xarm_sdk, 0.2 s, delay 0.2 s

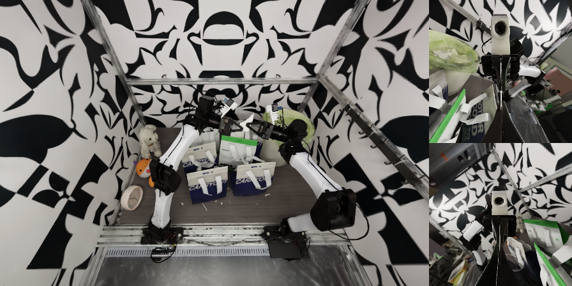R 359 -104 426, 28 95 11, 79 -17 -59, 0. L 354 -66 407, -28 -95 -10, -79 17 58, 0. Camera -118 61 893, 63 -2 -78, -1 -100 1
right.set_servo_cartesian([359.2, -104.0, 425.5, -79.3, -53.1, -25.2])
right.set_gripper_position(1)
left.set_servo_cartesian([354.1, -65.8, 407.4, 99.5, -53.7, -24.2])
left.set_gripper_position(0)

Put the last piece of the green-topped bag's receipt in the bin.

right.set_servo_cartesian([366.5, -104.0, 428.4, -78.8, -53.7, -26.3])
right.set_gripper_position(0)
left.set_servo_cartesian([356.6, -66.4, 405.5, 100.1, -54.0, -24.0])
